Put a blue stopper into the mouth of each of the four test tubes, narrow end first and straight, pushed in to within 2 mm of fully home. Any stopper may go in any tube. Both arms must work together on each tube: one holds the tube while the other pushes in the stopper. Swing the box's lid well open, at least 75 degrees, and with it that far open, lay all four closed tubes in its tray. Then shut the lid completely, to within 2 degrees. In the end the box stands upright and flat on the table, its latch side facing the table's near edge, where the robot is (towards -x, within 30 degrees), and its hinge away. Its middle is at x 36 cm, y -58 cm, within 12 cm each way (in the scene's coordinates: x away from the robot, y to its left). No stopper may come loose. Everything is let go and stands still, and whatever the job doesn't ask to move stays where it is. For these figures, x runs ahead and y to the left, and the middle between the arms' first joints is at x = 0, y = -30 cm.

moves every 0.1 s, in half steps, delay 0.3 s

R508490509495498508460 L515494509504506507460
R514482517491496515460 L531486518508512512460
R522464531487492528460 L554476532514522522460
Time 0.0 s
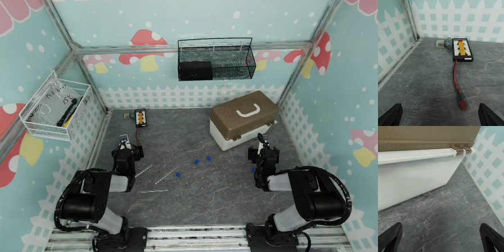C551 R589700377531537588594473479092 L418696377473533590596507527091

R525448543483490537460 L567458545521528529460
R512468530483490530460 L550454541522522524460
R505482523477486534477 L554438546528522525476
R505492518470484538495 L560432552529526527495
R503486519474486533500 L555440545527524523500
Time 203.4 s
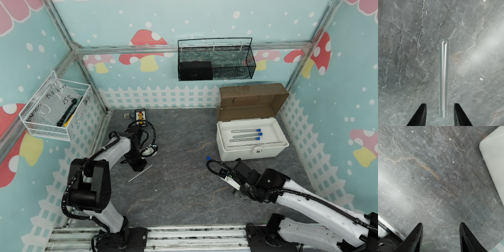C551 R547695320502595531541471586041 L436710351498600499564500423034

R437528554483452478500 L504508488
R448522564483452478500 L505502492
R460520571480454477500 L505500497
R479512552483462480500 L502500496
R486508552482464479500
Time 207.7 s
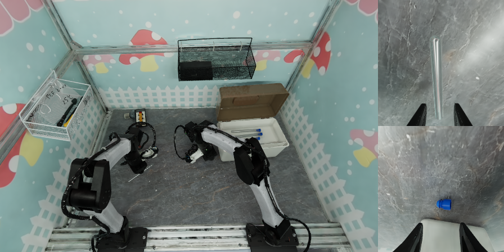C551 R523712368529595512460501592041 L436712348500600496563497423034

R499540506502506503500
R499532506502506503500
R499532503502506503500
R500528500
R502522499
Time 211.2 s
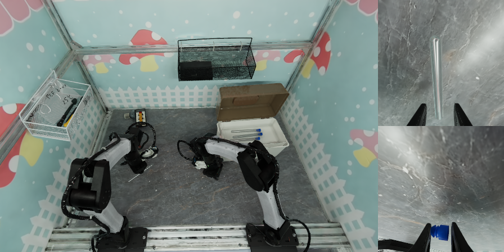C551 R531717341531593482550500587021 L436712348500600496563497423034

R485476491507562507490
R486474493507562507490
R484476494507562507490
R486476493507562507490
R484476494507562507490
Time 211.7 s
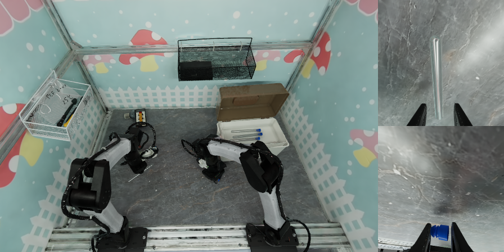C551 R530717337524594474576498564021 L436712348500600496563497423034

R485476495507562507490
R483476496507562507490
R483476496507558507490
R483476499507556507490
R482484502507542507490
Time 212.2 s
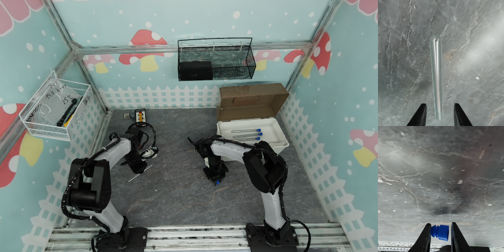C551 R529718335515594469594497533021 L436712348500600496563497423034

R484492505507528507490
R487496509507518507490
R488498510507512507490
R488494510507508507490
R490496511505506508490
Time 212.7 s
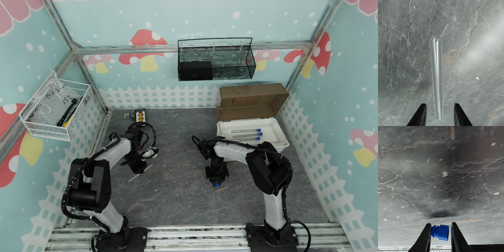C551 R529719333507594467599496510021 L436712348500600496563497423034

R491500508504504507490
R493500507504504507490
R493496507503502505490
R493494507503502505490
R493494507505502504490
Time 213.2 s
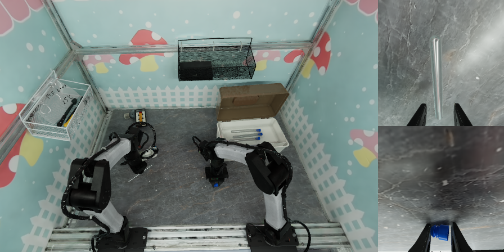C551 R528721333505595468600497508021 L436712348500600496563497423034

R493496507505502504490
R493496507503502505490
R493496507503502505490
R493496507503500505490
R493496507
R493496507
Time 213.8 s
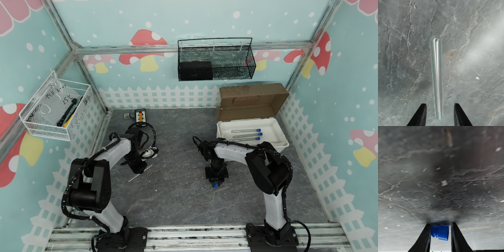C551 R528721333505595468600497507021 L436712348500600496563497423034

R494496506
R496496505
R499496503
R501496502
R503496501
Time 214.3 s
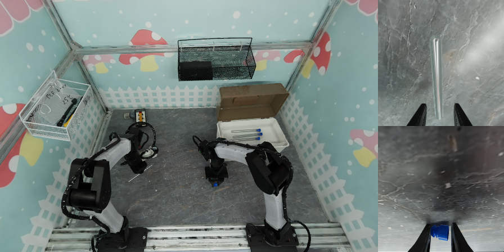C551 R527721334503595469600499507021 L436712348500600496563497423034

R503496501
R503496501
R503496501
R502496499
R502496499
R502496499
R502496499
R502496499500500500520
R502496499499500498520
R502498499499500498517
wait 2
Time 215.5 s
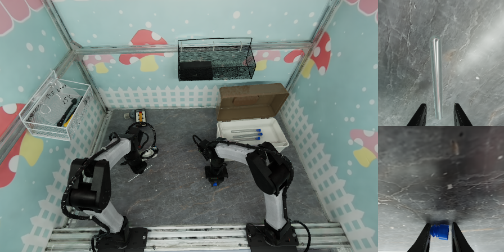C551 R527720335502595470600500507039 L436712348500600496563497423034

hold
hold
hold
hold
R502476499
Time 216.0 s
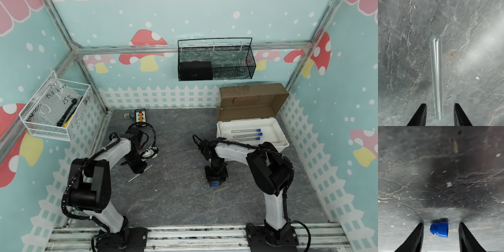C551 R527720334503595469600499507039 L436712348500600496563497423034

R502450499
R503444501506486506500
R506448498512474511500
R513466494515462516500
R516486492515454516500
R517500494518450517500
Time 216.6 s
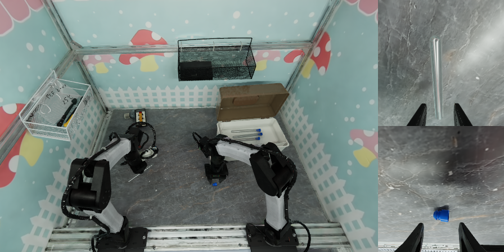C551 R526713335501596472599502511039 L436712348500600496563497423034

R511504502520448520500
R505502508524448523500
R503500512525448524500
R501500513525448524500
R501502513525448524500
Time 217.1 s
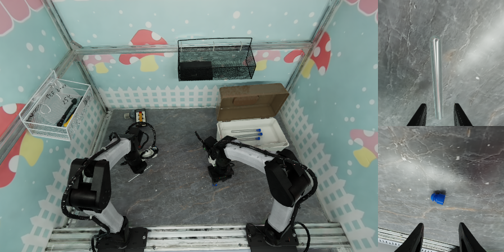C551 R530709333497598480592510538039 L436712348500600496563497423034

R499502513525448524500
R499502513525446524500
R498500511525446527500
R497498509523446528500
R493498507523446528500
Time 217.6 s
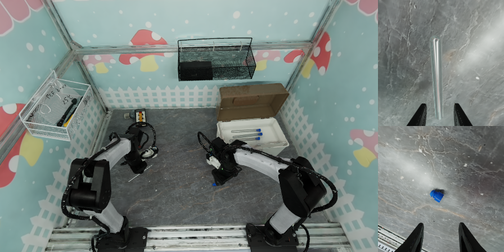C551 R533708333488599492573514567039 L436712348500600496563497423034

R490496506523444528500
R489496505524444530493
R492496505524444530493
R491496504524444530500
R489496505524444530500
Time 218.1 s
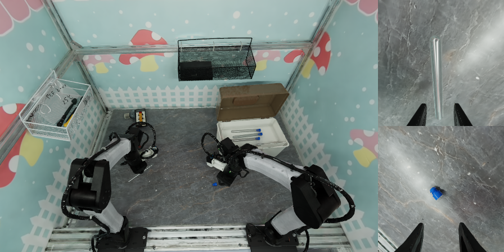C551 R535706334477597498548513587035 L436712348500600496563497423034

R488496503522444531500
R488494500522444531500
R487494499522444531500
R489492498522444531500
R483504496519456526500
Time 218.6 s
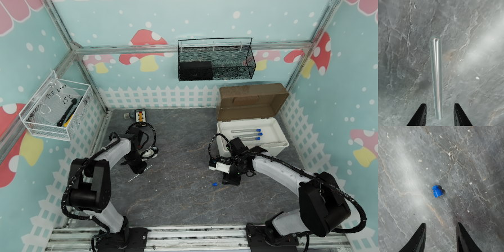C551 R537706334465594500522508597033 L436712348500600496563497423034

R478514495513468520500
R475522495510478515500
R476522499506486513500
R478524500505490511500
R479528497501492509500
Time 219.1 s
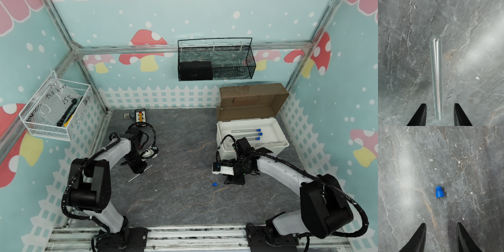C551 R537706334457590500500500600033 L436712348500600496563497423034

R478528495501492509500
R477526494498492508500
R478520492498492508500
R481516493498494508500
R485512491498494508500
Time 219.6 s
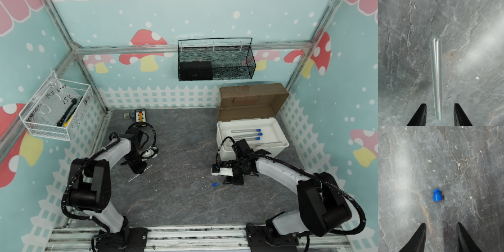C551 R536709335455589501498498600033 L436712348500600496563497423034

R485512491498494508500
R485512488497494507500
R486512490497496507500
R487510491497496507500
R492506495
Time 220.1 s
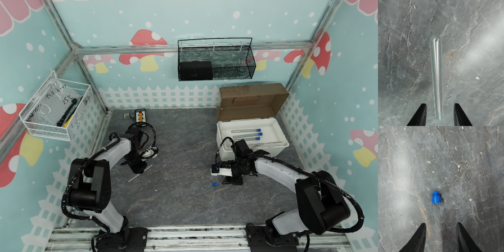C551 R536709335454589501497497600033 L436712348500600496563497423034

R494502499
hold
hold
hold
hold
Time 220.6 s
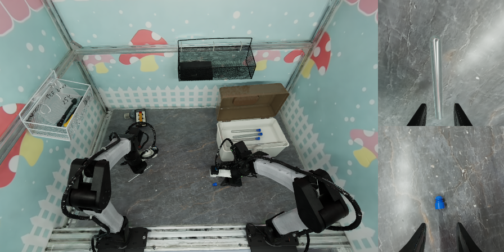C551 R534711335451587499495498600033 L436712348500600496563497423034

R493512497499492498500 L496520500500498500500
R485522495499486498500 L491538501500494500500
R478534495499480498500 L490550499
R477530501503478501500 L491554501
R481518507506484501500 L495544503
R486512511507490503500 L498536504
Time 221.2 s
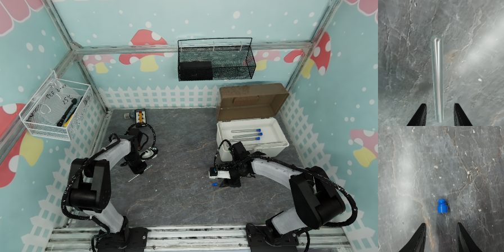C551 R533714333453588494489501599033 L435715348500600497564498423034

R490510514507494503500 L499528503
R491514513507498503500 L500528500
R494510509 L500526496
R497512507 L500528496
R499512506 L498530494
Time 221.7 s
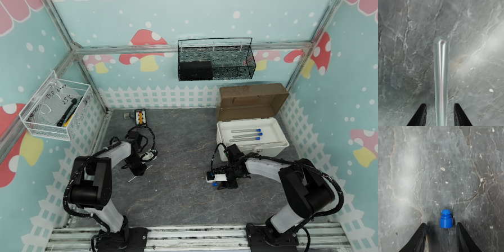C551 R530719333453588492482500598033 L435719349500600498565499424034

R500512504 L498528494494498502500
R501512502 L500524493494498502500
R503518501 L500518496
R504518500 L500516493
R507518500 L500516493
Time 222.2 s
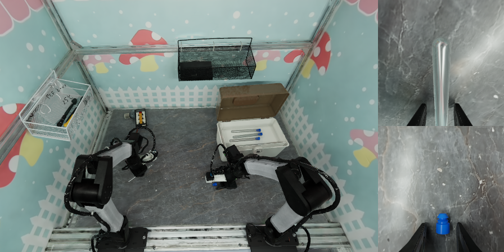C551 R529720333452587493482497598033 L435721349500600498565499424034

R509518499498500494500 L500516493
R511518498497502492500 L500514493
R513518499497502492500 L501510494
R513518499497502492500 L502506496
R513518499497502492500 L500506496
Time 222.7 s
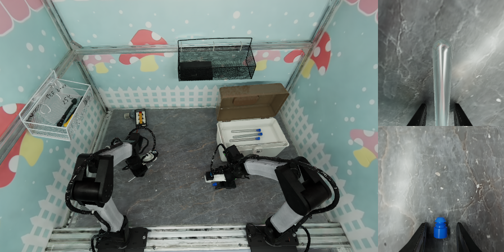C551 R528720334449586493481497598033 L435722349500600497565498424034

R513518499499502491500 L500506496
R513518499498502489500 L500506496
R515518497498502489500 L501506494
R515518497498502489500 L500506496
R515518497498502489500 L500506496
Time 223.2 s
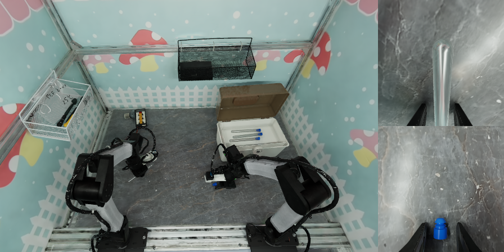C551 R528720334449586493481497598033 L435722349500600497566498424034

R515518497498502489500 L500506496
R513518499498502489500 L500506496
R515518497498502489500 L500506496
R521506499498502489500 L500506496
R526496500498502489500 L500506496
R526502500498502489500 L500506496
R522508498498502489500 L500506496
R521514499498502489500 L501506494
R521518499498502489500 L500506496
R521518499498502489500 L500506496
R521518499496502491500 L500506496
R521518499498502489467 L500506496497500499467
R521518499498502489467 L500506496497500499467
R521518503500504488487 L500506493497500499486
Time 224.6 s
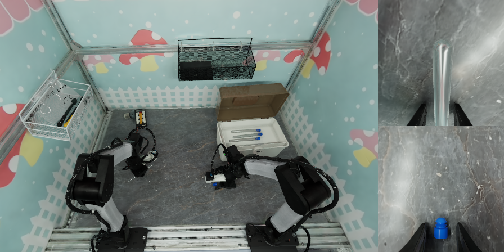C551 R528720334449586492480497598033 L435722349500600497566498425034

R521516503500504488487 L500506493497500499488
R521516503500504488487 L500506493497500499488
R521516503500504488490 L500506493497500499488
R521516503500504488490 L500506493
R521516503501504490490 L502506492
R521516503501504490490 L502506492
R521516503500504488490 L500506493
R521506503500504488490 L500494493
R521494503500504488490 L500484493
R521472503500504488490 L502460492
R519448504500504488490 L502436492
R514422500496514493490 L521412499502490496490
R501400502495524503490 L541394512510478494490
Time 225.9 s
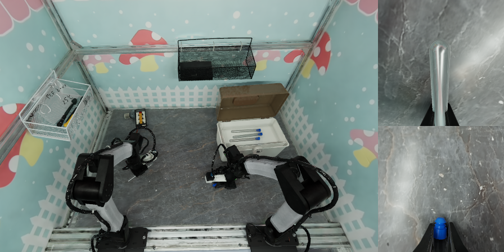C551 R530720333451587490480499598014 L434722348499600495566497425013

R493404497491536508490 L564396518520466490490
R490418492483546511490 L579410516520456487490
R485428488479550511490 L583422511518450484490
R482432487475554513490 L585426514519444481490
R479430485475554516490 L587422520522442479490
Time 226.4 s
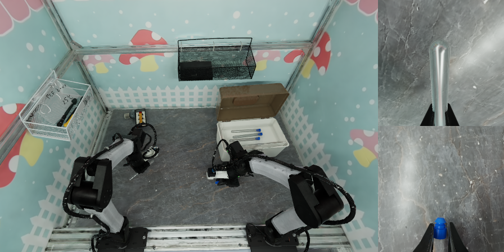C551 R531709332451587495492501600014 L441712348500600497574498433013

R479430482476554518490 L589418524523442476490
R480432480476554518490 L588416526522442474490
R480434480474552519490 L588416526520442473490
R480436480474552519490 L589416524517442470490
R481436481474554519490 L590416521516442469490
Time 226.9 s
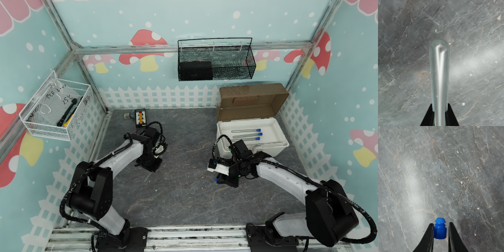C551 R528698330445583502525514596014 L458705349507600504592495461013

R481436481476554518490 L591414523514444467490
R482436487478554517490 L590414521513444465490
R486438490476556515490 L591414523511446465490
R487438491478556514490 L591416523510446463490
R487434494479558516490 L592418524506448461490
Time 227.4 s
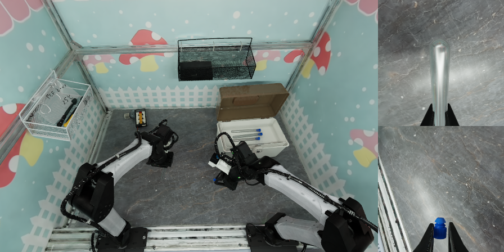C551 R525690326440580507547528584014 L472698350515598510598486488013

R486428497482558516490 L591424523503448460490
R484426505485556517490 L591426523498450461490
R484426512489550516490 L590426521500454462490
R486436516495538515490 L570432519503464467490
R484448527499528513490 L560436519502468470490
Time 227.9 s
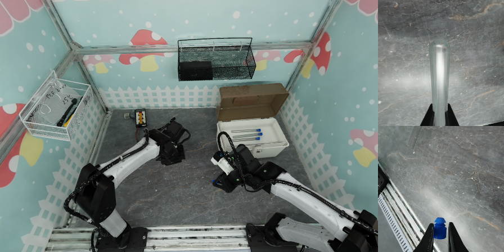C551 R522683322440579514569542559014 L489690351528595516593469521013

R481454536503518512490 L551438517503472472490
R477456541505512511490 L554438518504476473490
R477456541508510512490 L550440515505480475490
R478454533510506512490 L539444516508488478490
R482450528513506513490 L535446513507490481490
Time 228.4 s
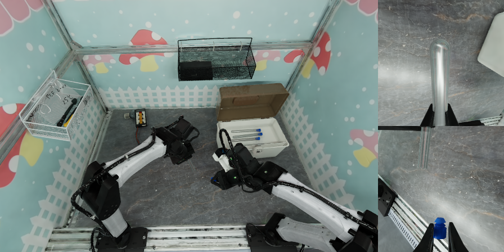C551 R520682325442580516575546547014 L497686352535592519583461539013

R486450526513506513490 L533448510508492483490
R488452522513506513490 L536446508510494482490
R488454522513506513490 L535448506511494484490
R488454522513506513490 L533446507511494484490
R489458519510504512490 L531446508511494484490
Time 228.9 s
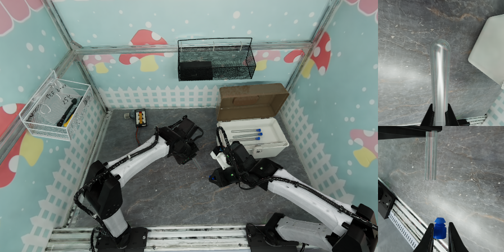C551 R519682326442580516576546547014 L501685352537591519579458545013

R493468512508502509490 L526448512512496485490
R499482506504502507490 L520448513512498485490
R501494502 L517450515511500488490
L517450515511500488490
R502506499 L516450514511502488490
